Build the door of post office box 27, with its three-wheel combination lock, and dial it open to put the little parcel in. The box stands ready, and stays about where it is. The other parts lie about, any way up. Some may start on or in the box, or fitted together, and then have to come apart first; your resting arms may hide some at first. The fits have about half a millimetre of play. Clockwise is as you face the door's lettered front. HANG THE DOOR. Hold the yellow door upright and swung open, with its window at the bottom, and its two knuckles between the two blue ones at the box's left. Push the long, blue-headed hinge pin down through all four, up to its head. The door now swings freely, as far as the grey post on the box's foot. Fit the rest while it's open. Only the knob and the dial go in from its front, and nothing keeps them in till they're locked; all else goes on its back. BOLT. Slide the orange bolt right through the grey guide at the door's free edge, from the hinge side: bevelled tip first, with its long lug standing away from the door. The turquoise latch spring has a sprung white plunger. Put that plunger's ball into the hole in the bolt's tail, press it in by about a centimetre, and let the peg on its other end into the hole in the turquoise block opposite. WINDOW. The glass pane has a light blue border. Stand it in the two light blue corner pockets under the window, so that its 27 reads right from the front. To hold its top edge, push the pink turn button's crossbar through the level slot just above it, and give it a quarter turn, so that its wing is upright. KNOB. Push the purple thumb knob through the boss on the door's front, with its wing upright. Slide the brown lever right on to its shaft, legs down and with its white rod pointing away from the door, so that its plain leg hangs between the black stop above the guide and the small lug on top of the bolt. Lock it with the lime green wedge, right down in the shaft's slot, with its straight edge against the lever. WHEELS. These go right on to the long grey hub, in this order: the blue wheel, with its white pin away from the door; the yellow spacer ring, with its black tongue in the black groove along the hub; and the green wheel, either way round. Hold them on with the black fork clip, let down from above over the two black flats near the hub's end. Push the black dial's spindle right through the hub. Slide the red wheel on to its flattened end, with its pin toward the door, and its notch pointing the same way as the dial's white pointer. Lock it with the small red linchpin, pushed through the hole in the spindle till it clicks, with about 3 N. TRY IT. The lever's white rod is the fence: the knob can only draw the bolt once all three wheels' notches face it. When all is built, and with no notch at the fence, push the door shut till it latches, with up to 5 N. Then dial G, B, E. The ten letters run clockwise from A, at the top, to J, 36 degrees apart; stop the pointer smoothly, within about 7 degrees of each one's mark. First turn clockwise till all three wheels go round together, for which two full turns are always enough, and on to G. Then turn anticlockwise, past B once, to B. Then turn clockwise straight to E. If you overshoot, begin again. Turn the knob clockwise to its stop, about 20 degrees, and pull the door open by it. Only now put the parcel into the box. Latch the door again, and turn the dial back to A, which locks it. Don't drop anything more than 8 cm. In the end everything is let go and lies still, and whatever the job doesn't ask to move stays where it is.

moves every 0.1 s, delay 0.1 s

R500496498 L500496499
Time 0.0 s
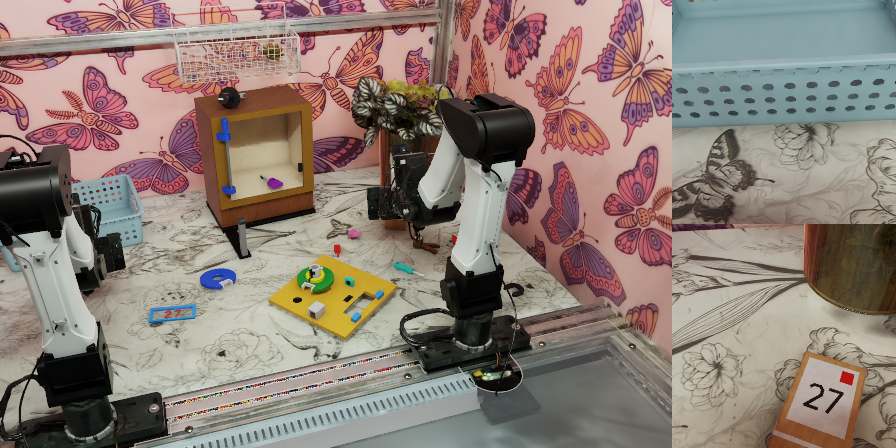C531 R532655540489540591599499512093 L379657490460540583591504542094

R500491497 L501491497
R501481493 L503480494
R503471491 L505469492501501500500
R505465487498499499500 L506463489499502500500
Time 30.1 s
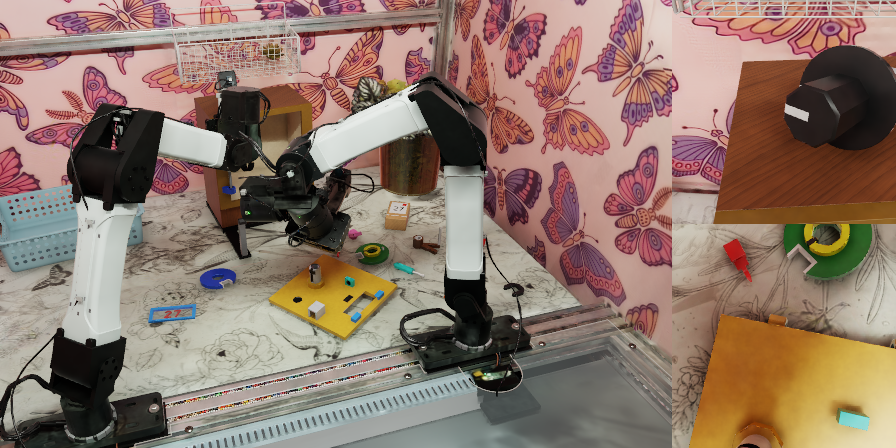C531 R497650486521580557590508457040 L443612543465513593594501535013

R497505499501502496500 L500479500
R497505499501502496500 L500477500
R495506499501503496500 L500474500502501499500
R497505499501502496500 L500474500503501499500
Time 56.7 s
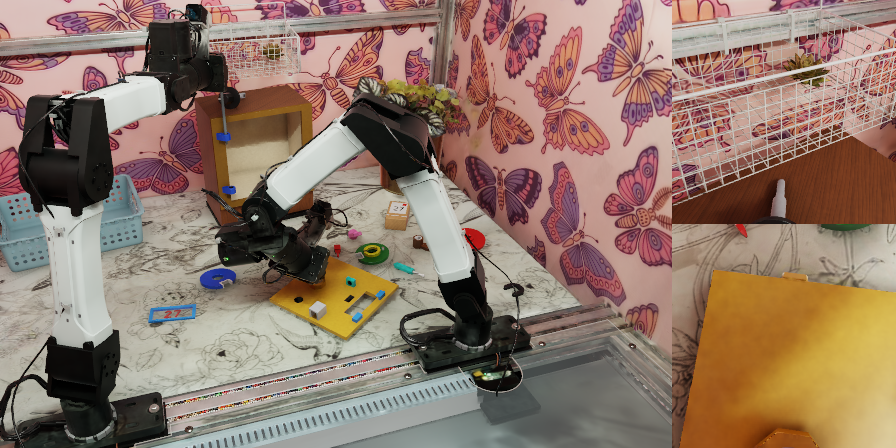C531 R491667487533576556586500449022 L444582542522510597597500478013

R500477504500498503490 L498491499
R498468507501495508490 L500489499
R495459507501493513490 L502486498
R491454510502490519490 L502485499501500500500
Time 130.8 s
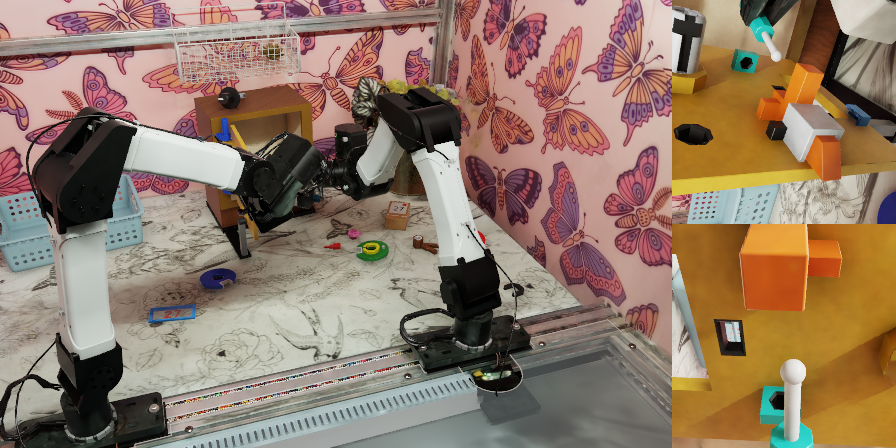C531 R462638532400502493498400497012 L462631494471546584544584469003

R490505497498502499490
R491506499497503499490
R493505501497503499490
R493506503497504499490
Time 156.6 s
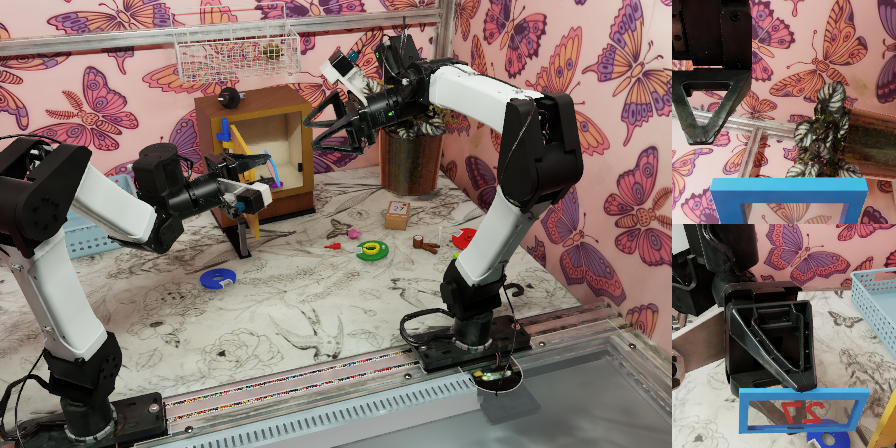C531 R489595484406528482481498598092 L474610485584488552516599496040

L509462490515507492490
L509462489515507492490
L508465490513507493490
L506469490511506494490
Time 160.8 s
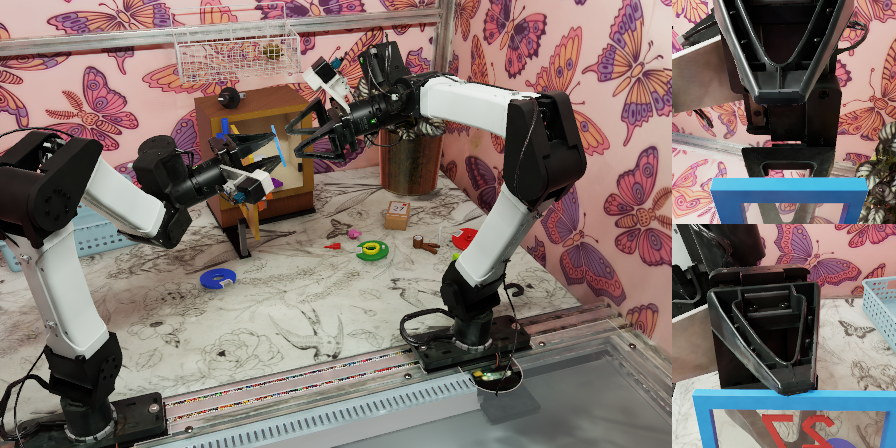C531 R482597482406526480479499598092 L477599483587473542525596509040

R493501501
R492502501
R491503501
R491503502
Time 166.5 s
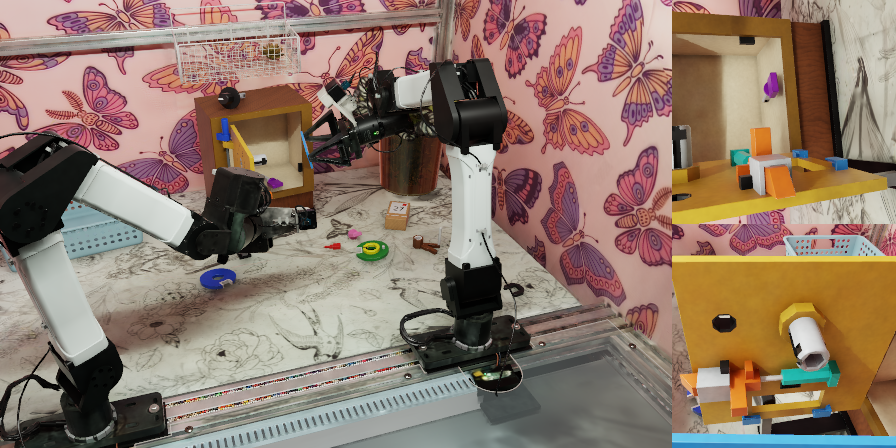C531 R486619526404525485482492598083 L466636490511535593506593464050

R472531515495497507490 L492514504493483504500
R470533511494496507490 L494510502495487503500
R471532506493496507490 L495505501498492501500
R472530505494496507490 L497501501499495500500
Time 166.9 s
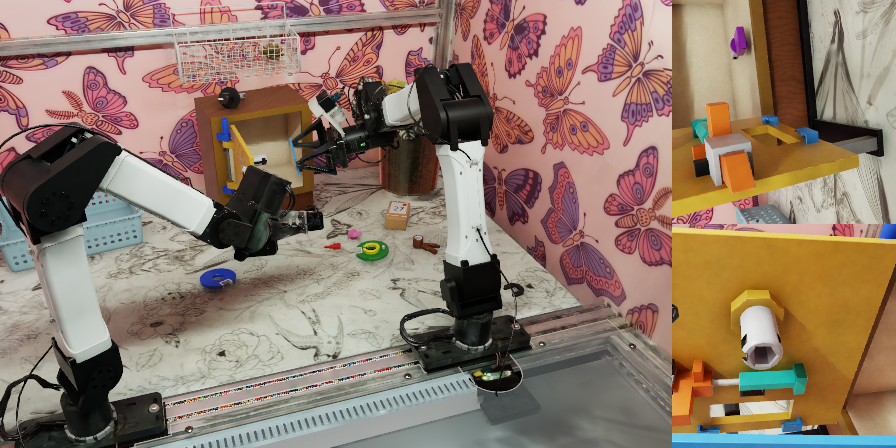C531 R479626533403518484482490598083 L464641491495542591508591458050

R474529501494495507490 L500499501500497499500
R475528498495495506490 L502497502
R478528493495494506490 L503496503
R480527489495494505490 L504495503
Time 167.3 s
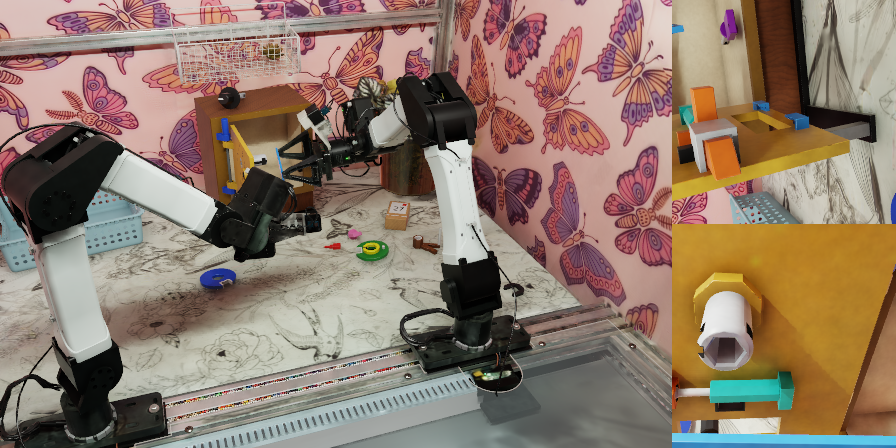C531 R471632534403511480479490597083 L463642491492543590508590457050

R482527486494494505490 L504496503
R484526484494494504490 L503498501
R487525482495494503490
R489523481495494503490
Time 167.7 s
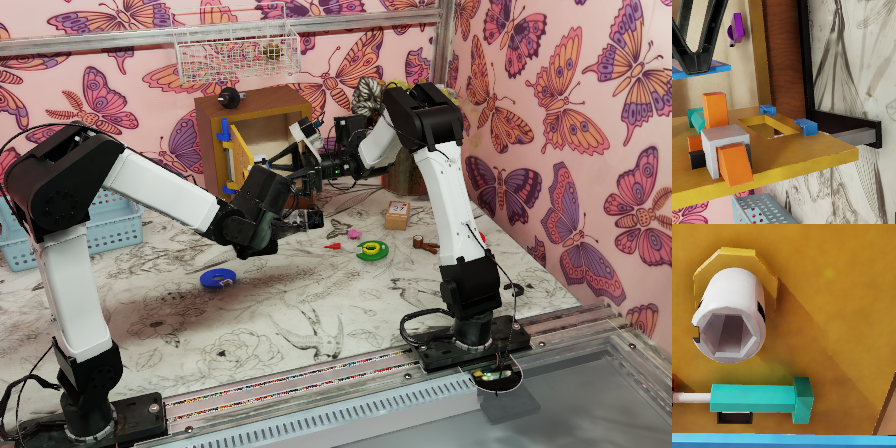C531 R466638532404505474474490596083 L464641491492543590510590458050

R491521482495495502490
R493522482495496501490
R495520485495497500490
R496519487495498500490
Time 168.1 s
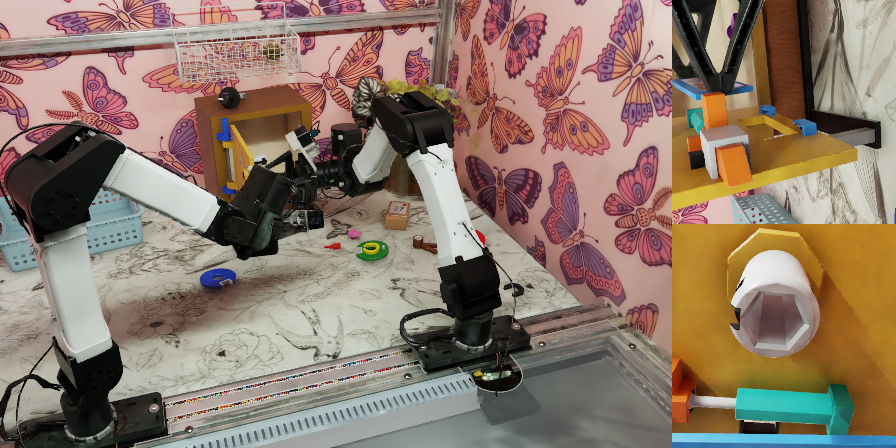C531 R463640528405501469469488594083 L464641491492543590510590458050

R497518491495499499490
R497518492494500498490
R495518493493500497490
R492519493493501497490
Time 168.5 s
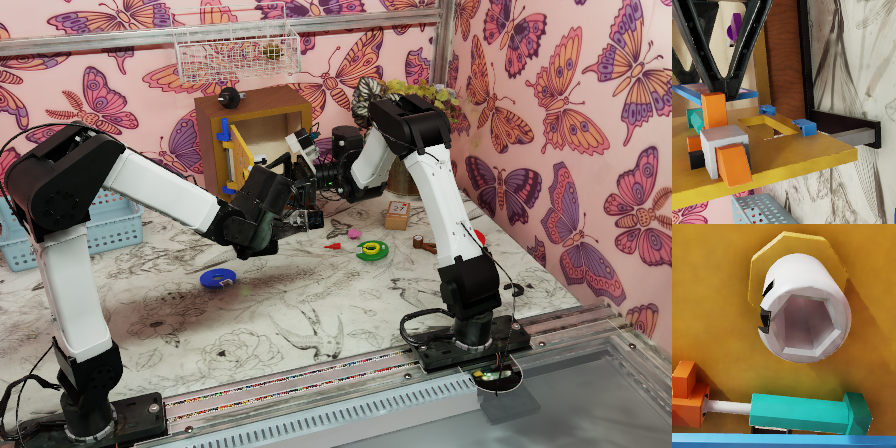C531 R463640527406499467467486594083 L464641491492543590510590458050

R489521492493501496490
R488522492493501496490
R487522493493502496490
R488522494493501496490
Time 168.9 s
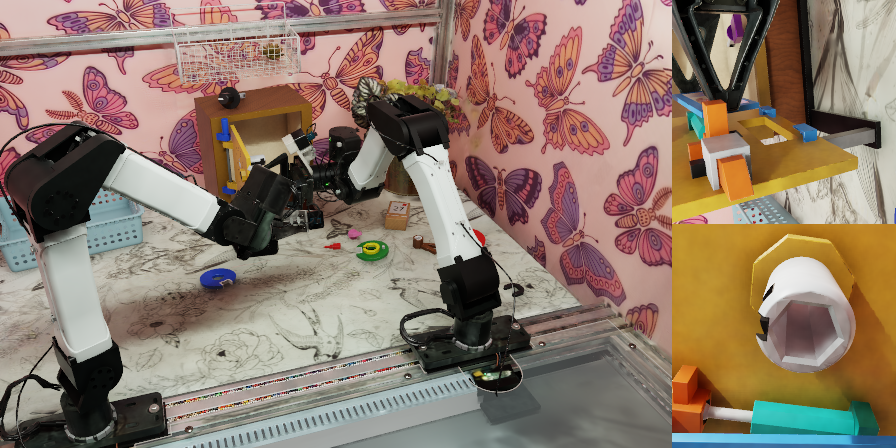C531 R461640525406499467467487594083 L464641491492543590510590458050

R488522493493501497490
R487522492494501497490
R488520492494500497490
R490517492495500497490
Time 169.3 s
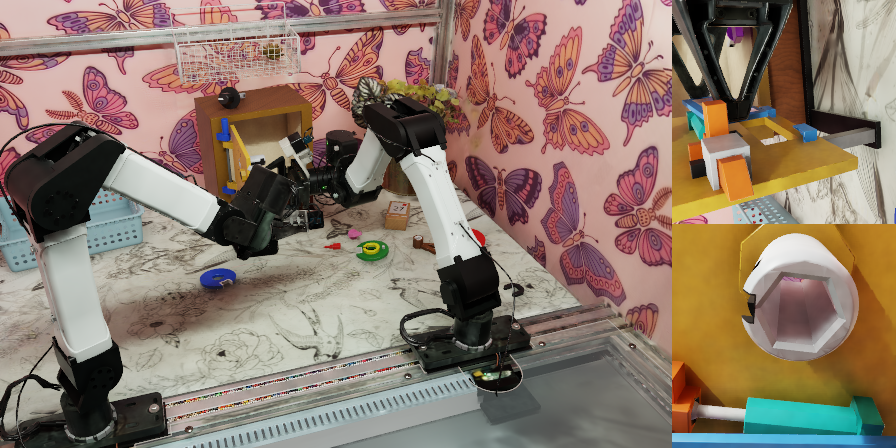C531 R459642525405499469469488594083 L464641491492543590510590458050

R492516492495499497490
R493516492495499497490
R493516492495499497490
R493516492495499497490
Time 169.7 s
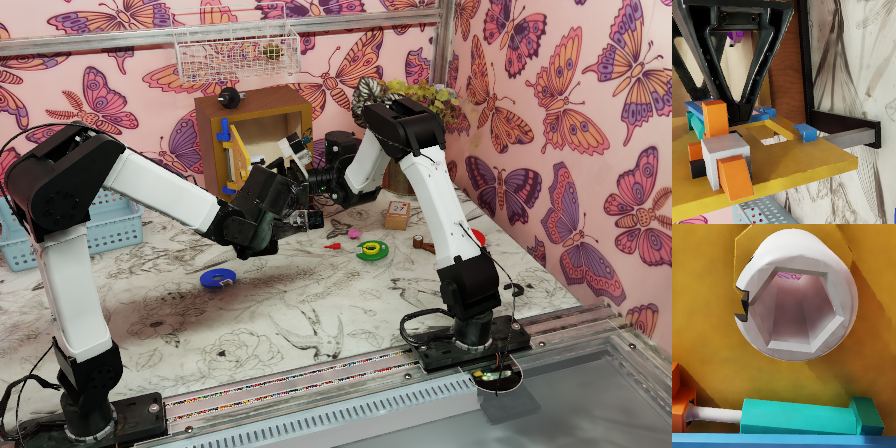C531 R459642525405499469469488594083 L464641491492543590510590458050

R494515492495499497490
R495513492496499498490
R495511493496499498490
R495509494497499498490
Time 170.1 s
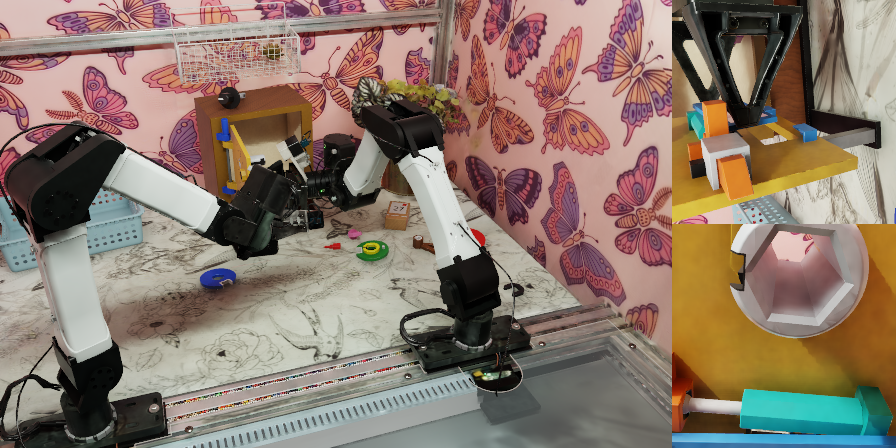C531 R459644525405499469469489595083 L464641491492543590510590458050

R496509494496499498490
R500508496496499498490
R504507498497499498490
R508506501497499499490
R511505502
R513504503498500499490
R515502506
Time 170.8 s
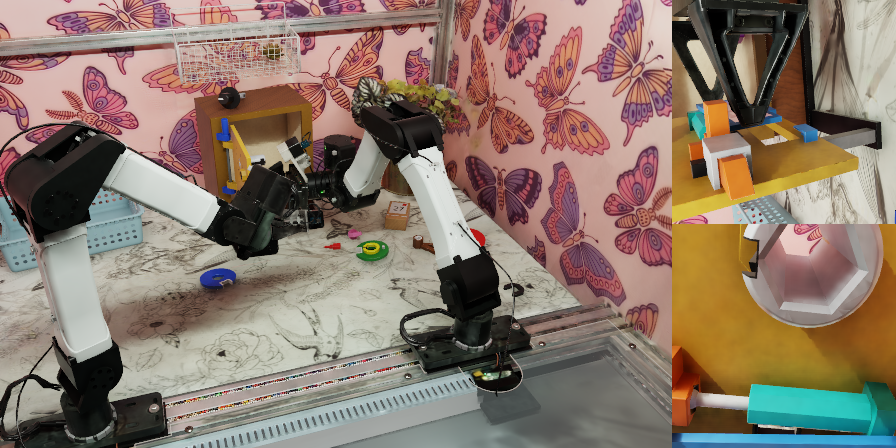C531 R459644525406499467467490594083 L464641491492543590510590458050

R514501506
R515500509500502500490
R516498511
R516498510501503501490
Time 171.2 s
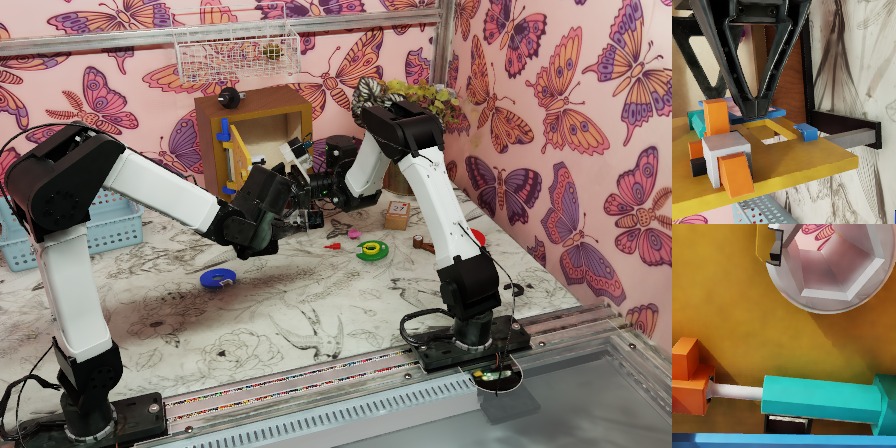C531 R461645524406499465466491593083 L464641491492543590510590458050

R513498509501503501490
R510498507501503501490
R509499506
R508500506499503500490
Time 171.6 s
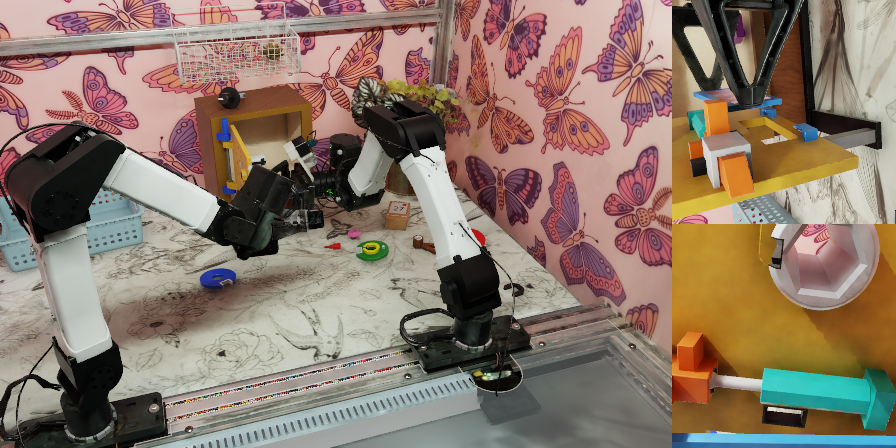C531 R462644525406499465466488593083 L464641491492543590510590458050

R508501507499503499490
R507500506499503499490
R505500505
R502498502
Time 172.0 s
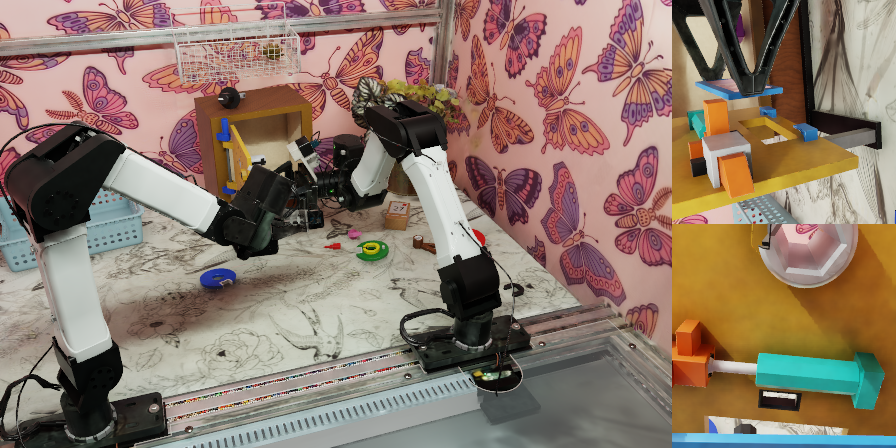C531 R464645526406499467467490594083 L464641491492543590510590458050

R500496501
R499495500
R499495500
R500494500
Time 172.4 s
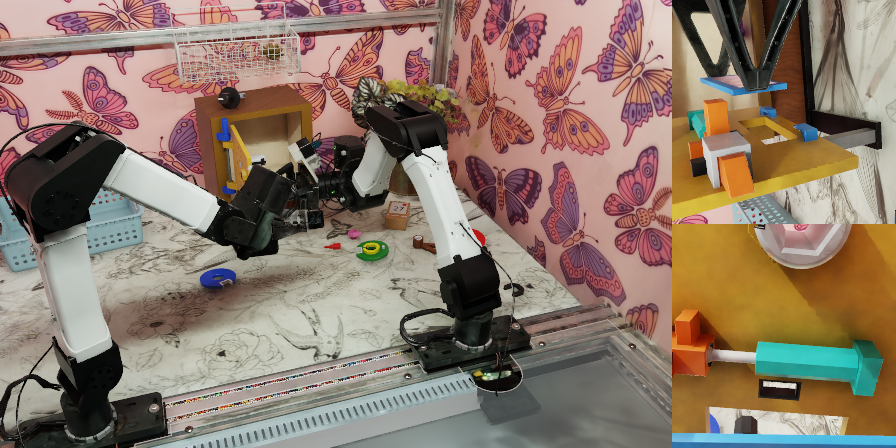C531 R464646527405499467468491594083 L464641491492543590510590458050

R500494500
R500495500
R500498500
R500500500
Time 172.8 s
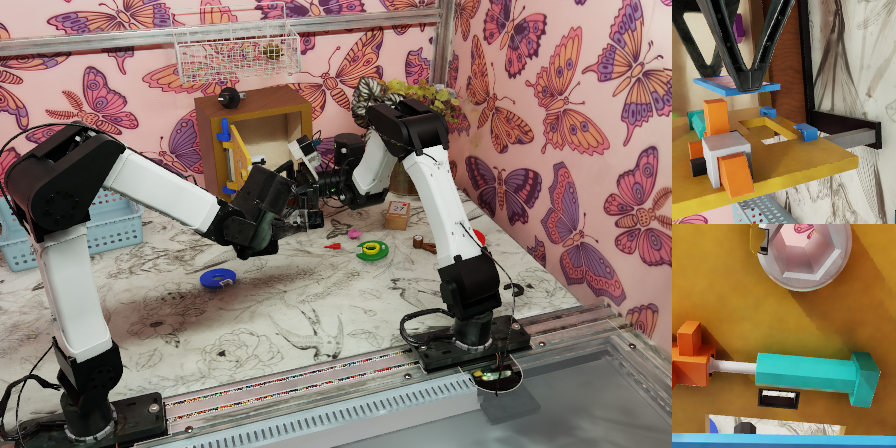C531 R464644527405499467468490594083 L464641491492543590510590458050

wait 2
R497501498
R495502496499499499490
R495502496
R496502496498500498490
R495501495497499498490
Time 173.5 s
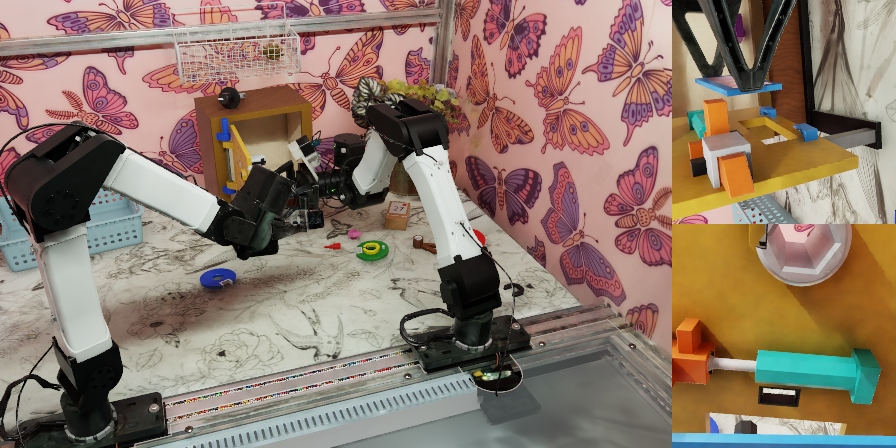C531 R464645526405500467468491594083 L464641491492543590510590458050

R493501495
R492502495
R491502496
R489503497
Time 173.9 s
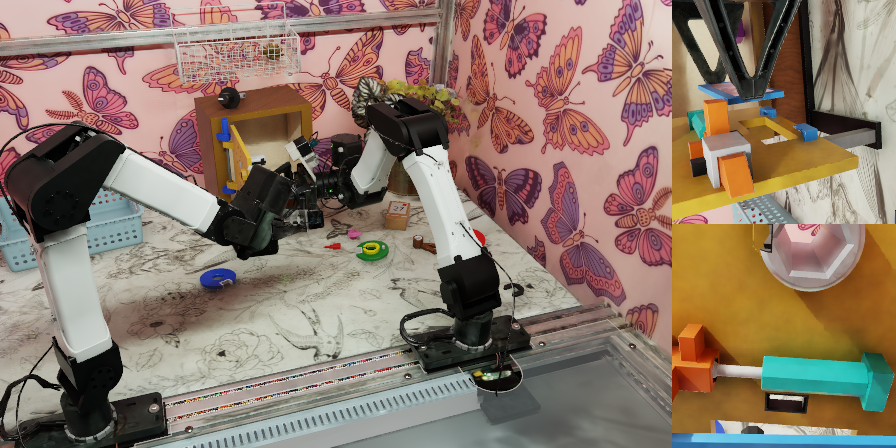C531 R463645525406500466467493594083 L464641491492543590510590458050

R490503498
R490504498
R489504499
R490504499
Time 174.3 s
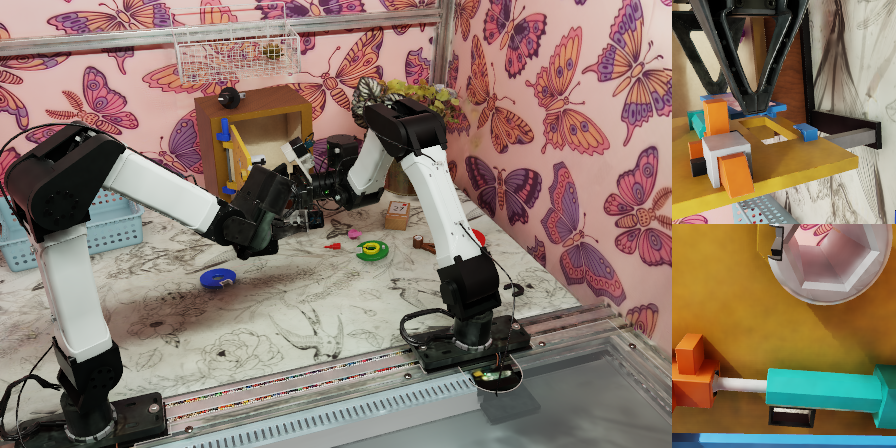C531 R461645524406500466466493594083 L464641491492543590510590458050

R490505499
R490505500
R492505501
R493505502
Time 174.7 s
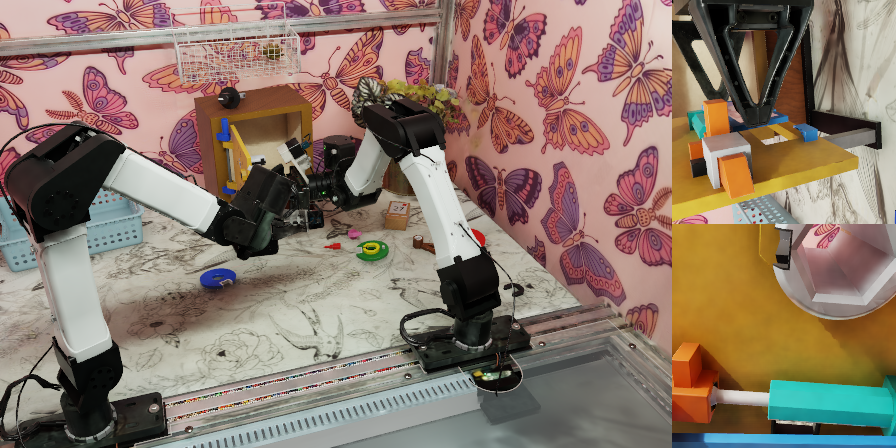C531 R460645523406500466466493594083 L464641491492543590510590458050

R493505502
R493505502
R494505501
R494505501
R494506501
R494506500
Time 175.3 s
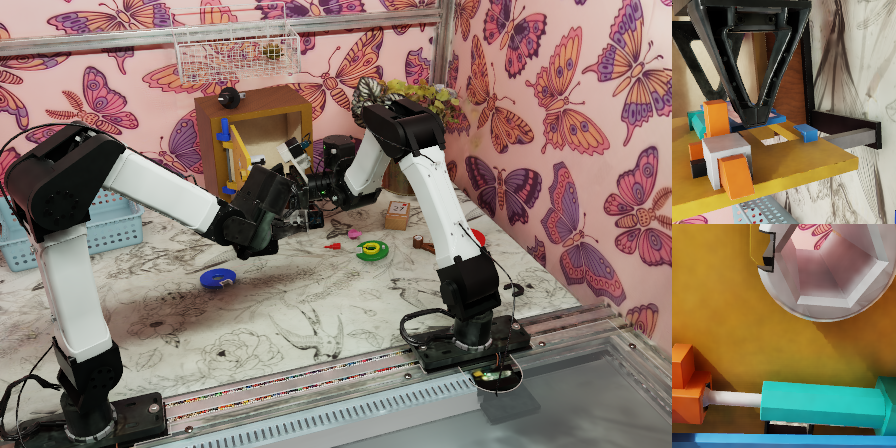C531 R459645524406500467467493594083 L464641491492543590510590458050

R500500500500500500490
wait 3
R502502500
R503504500499500499490
R503506500
R503509500
R503509500
R503509500
R503509500
R503509500
R503508500
R502508499
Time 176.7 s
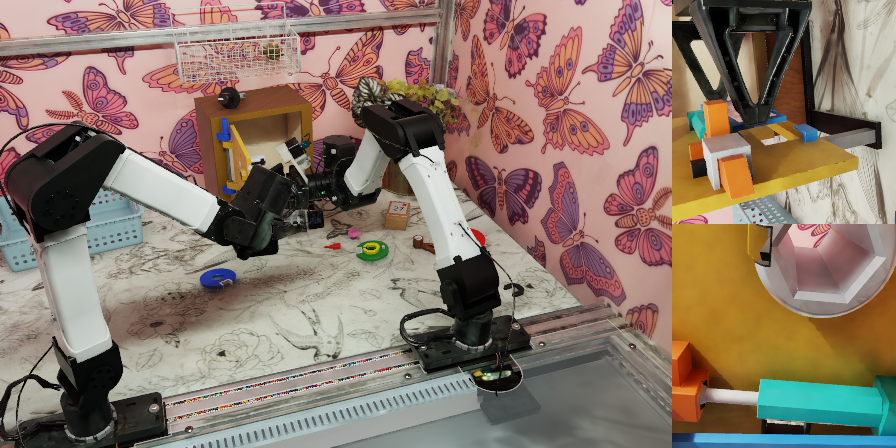C531 R459645524406500467467492594083 L464641491492543590510590458050

R501507499
R501504499
hold
hold
